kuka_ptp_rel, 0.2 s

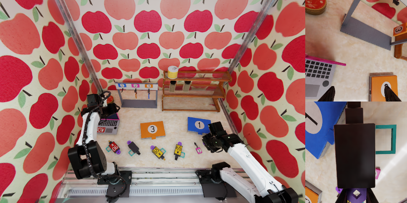R joints 12 49 36 -57 0 76, 177 -264 97, 33 6 -94, -84 -43 -32, 26. L joints 17 82 68 -42 26 -10, 368 336 199, 61 -28 -74, 15 -87 46, 70. Camera -131 77 889, 64 0 -77, -1 -100 0

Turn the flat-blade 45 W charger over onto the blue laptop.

R: PTP_REL {A1 3.30, A2 -0.52, A3 -0.03, A4 3.35, A5 -1.55, A6 3.07}
R: GRIP(0.0)
L: PTP_REL {A1 -0.98, A2 -2.31, A3 -3.77, A4 4.17, A5 2.21, A6 -4.57}
L: GRIP(69.9)
